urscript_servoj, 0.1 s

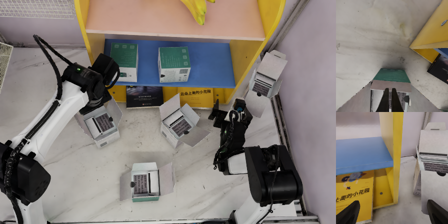R joints 2 104 25 68 16 5, 422 -325 102, 96 -23 -19, -24 -97 -2, 94. L joints -27 115 110 -77 -20 -58, 398 164 169, 30 24 -92, 55 -84 -4, 0. Camera -4 -15 950, 42 -8 -90, -3 -100 8
servoj([0.0426, 1.8218, 0.4392, 1.1951, 0.2726, 0.0823]) # right
rq_move(0) # right
servoj([-0.4666, 2.0020, 1.9182, -1.3389, -0.3452, -1.0125]) # left
rq_move(255) # left

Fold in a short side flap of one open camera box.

servoj([-0.4153, 2.0542, 1.8753, -1.2158, -0.2742, -0.9071]) # left
